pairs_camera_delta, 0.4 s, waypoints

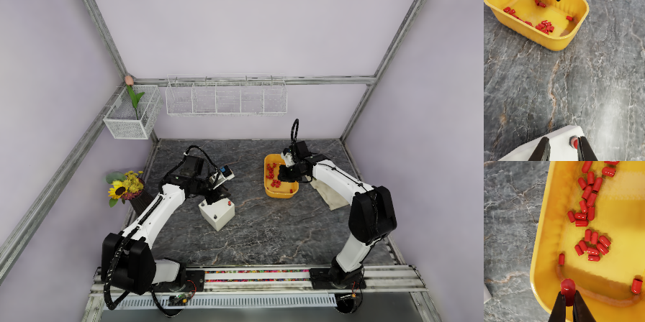R 178 77 915, -38 30 87, 92 9 37, 8. L -64 128 799, 69 26 68, 40 64 -66, 21. Camera 877, 0 -63 -78

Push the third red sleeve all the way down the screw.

R: position x=-34 y=-1 z=-33 rotation rx=+14.7 ry=-20.6 rz=-3.3 grip=-5 | L: position x=+68 y=-23 z=-41 rotation rx=+8.0 ry=+23.2 rz=+9.3 grip=+1
